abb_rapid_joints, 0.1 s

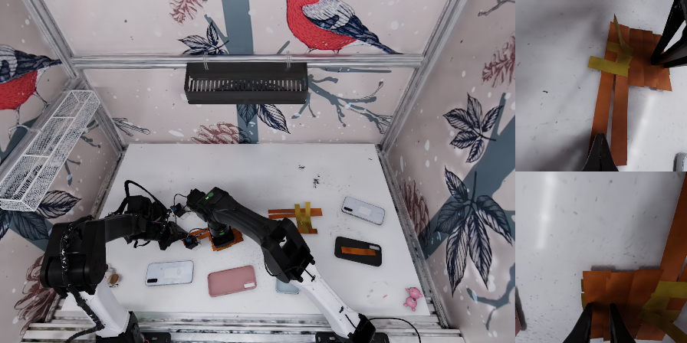R joints 52 146 132 -78 1 -60, 302 73 22, -1 -2 -100, 93 37 -2, 19. L joints 6 105 49 -21 46 55, 330 210 16, 22 -69 -69, -86 -47 20, 0. Camera -103 -53 912, 62 1 -78, 0 -100 -1
T_ROB_R: MoveAbsJ [51.9,145.7,132.3,-77.9,1.2,-60.2], vmax, fine, tool0;
T_ROB_R: g_MoveTo 19.1;
T_ROB_L: MoveAbsJ [5.6,104.6,49.5,-20.6,46.1,55.4], vmax, fine, tool0;
T_ROB_L: g_MoveTo 0.0;

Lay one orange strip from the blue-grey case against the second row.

T_ROB_R: g_MoveTo 30.7;
T_ROB_L: MoveAbsJ [5.6,105.2,48.8,-20.9,44.6,55.3], vmax, fine, tool0;
